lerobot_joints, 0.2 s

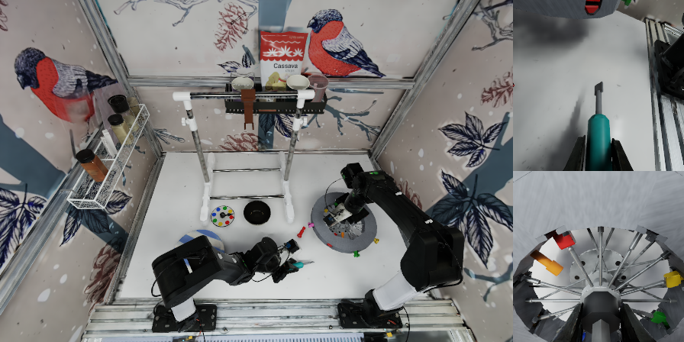R joints 10 95 79 -72 1 -111, 298 -261 131, 2 0 -100, 86 51 2, 32. L joints -59 98 29 37 23 -4, 150 -65 51, 7 -86 -51, -93 -24 27, 21. Camera -93 87 894, 63 -2 -77, -1 -100 1
{"right_j1.pos": 9.6, "right_j2.pos": 95.3, "right_j3.pos": 79.0, "right_j4.pos": -72.4, "right_j5.pos": 0.9, "right_j6.pos": -111.4, "right_grip.pos": 32, "left_j1.pos": -59.1, "left_j2.pos": 98.5, "left_j3.pos": 28.9, "left_j4.pos": 36.7, "left_j5.pos": 22.7, "left_j6.pos": -3.6, "left_grip.pos": 21}

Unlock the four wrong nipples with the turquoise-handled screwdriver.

{"right_j1.pos": 9.6, "right_j2.pos": 95.3, "right_j3.pos": 79.0, "right_j4.pos": -72.4, "right_j5.pos": 0.9, "right_j6.pos": -111.6, "right_grip.pos": 0, "left_j1.pos": -65.9, "left_j2.pos": 102.2, "left_j3.pos": 27.8, "left_j4.pos": 47.1, "left_j5.pos": 7.2, "left_j6.pos": -2.1, "left_grip.pos": 0}
